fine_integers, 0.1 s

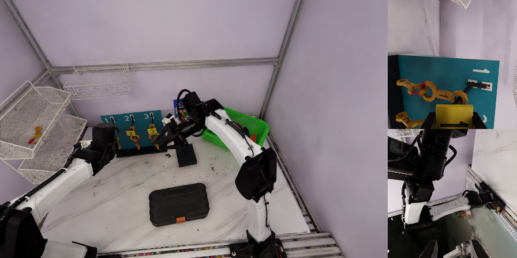R 292 27 325, -30 90 -32, -1 -34 -94, 33. L 428 267 238, 84 31 -44, 46 1 89, 31. Camera -126 -65 822, 69 -5 -72, -8 -100 -1
29173,2746,32518,-18981,-2020,3008,3275,42802,26709,23837,14412,17761,12280,3095

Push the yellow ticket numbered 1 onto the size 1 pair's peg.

29156,2738,32530,-18969,-2025,3020,3326,42837,26520,22771,14787,17875,12110,0
